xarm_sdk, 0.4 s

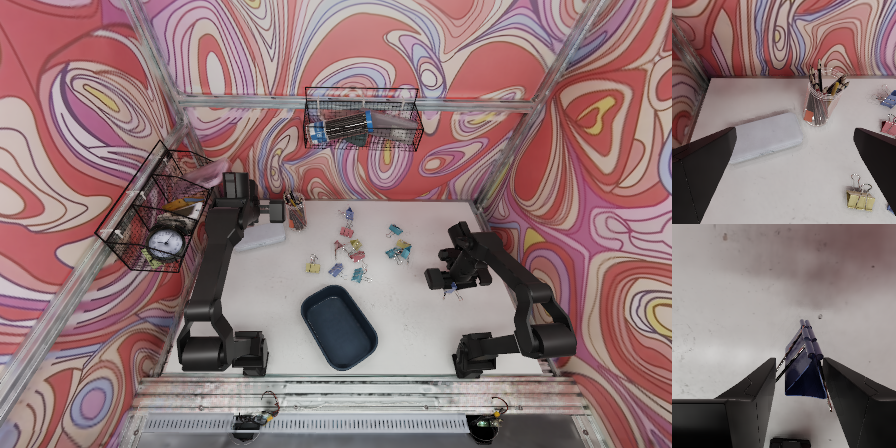R 207 -287 84, 0 0 -100, 10 -100 0, 30. L 353 311 286, 77 2 -64, 1 -100 -1, 86. Camera -206 81 883, 64 0 -76, 1 -100 1
right.set_servo_cartesian([207.4, -287.4, 84.3, 179.9, 0.0, 5.5])
right.set_gripper_position(298)
left.set_servo_cartesian([353.4, 311.4, 285.6, -179.1, -49.9, 0.1])
left.set_gripper_position(850)

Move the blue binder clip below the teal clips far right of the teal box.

right.set_servo_cartesian([142.4, -347.7, 65.6, 179.9, 0.3, -16.1])
right.set_gripper_position(0)
left.set_servo_cartesian([353.5, 311.2, 285.3, -179.1, -49.8, 0.1])
